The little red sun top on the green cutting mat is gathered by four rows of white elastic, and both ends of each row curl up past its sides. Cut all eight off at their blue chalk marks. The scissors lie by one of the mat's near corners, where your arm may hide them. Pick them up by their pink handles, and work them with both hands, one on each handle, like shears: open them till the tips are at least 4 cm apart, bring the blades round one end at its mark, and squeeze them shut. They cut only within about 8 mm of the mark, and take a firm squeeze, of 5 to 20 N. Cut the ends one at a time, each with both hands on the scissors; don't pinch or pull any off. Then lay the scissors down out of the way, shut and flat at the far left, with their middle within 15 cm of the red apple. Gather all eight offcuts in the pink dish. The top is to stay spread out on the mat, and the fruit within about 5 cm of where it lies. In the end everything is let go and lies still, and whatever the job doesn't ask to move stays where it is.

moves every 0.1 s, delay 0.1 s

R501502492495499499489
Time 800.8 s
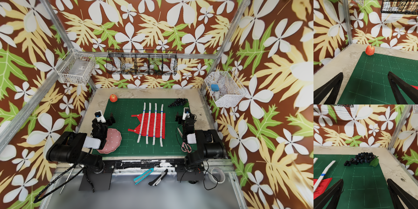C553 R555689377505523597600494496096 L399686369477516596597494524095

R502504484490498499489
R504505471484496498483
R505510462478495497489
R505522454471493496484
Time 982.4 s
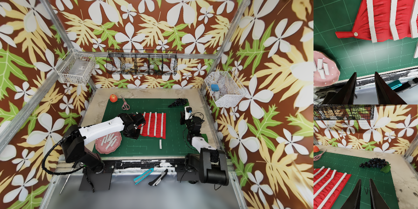C553 R549678372475521594597500526020 L460695327502600501598498479037

L540503495500492502500
L529504494500494502500
L527505495500493503500
L531506496500492503500
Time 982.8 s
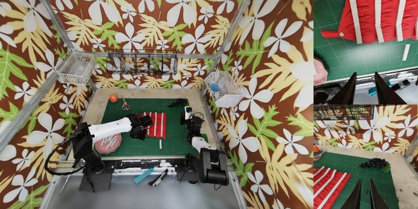C553 R549678372475521594597500526020 L471696325502600501599498483037

L541508495500492503500
L528508494500494503500
L526510494499493503500
L528511494499493503500
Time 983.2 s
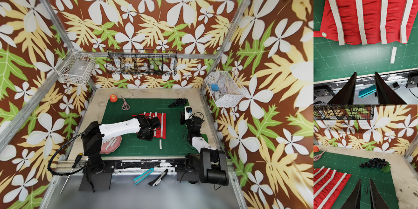C553 R549678372475521594597500526020 L483697324502600501599498488037

L539514494500493503500
L528513492499495504500
L524517492499494504500
L524519493499493504500
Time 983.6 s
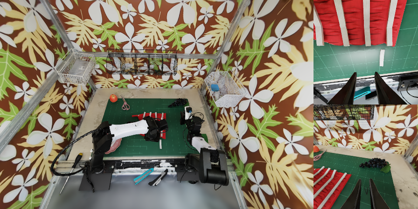C553 R549678372475521594597500526020 L494700323503600501600497492037

L530521494500493504500
L524520493500495504500
L515522493499495504500
L508522495500495504500
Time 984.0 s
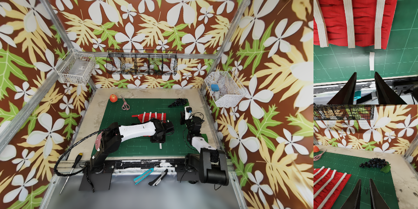C553 R549678372475521594597500526020 L503704322503600501600497496037

L508522497500495504500
L509522497500497503500
L509519497501497502500
L508517497501498502500
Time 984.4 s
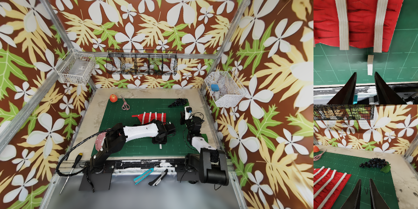C553 R549678372475521594597500526020 L505709322501600500600499500037

L508515497
L507516497
L506516497501498502500
L505516497501498502500
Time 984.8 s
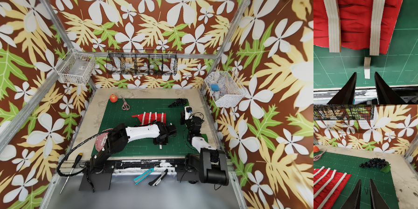C553 R549678372475521594597500526020 L507712321501600500600499501037

L504513498501498502500
L502511498500498503500
L501510497500499503500
L501509497500499503500
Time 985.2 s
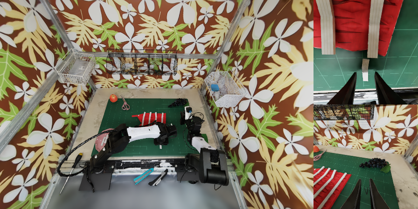C553 R549678372475521594597500526020 L508713321502600500600498502037

L499509497500499503500
L499509497500499503500
L499508497500500503500
L499505498
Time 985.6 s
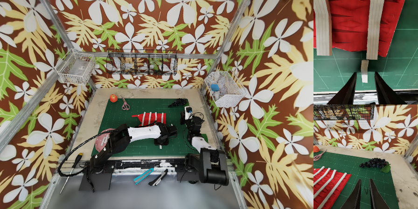C553 R549678372475521594597500526020 L509715321501600500600499502037

hold
L498499501
L498500501
L498500501
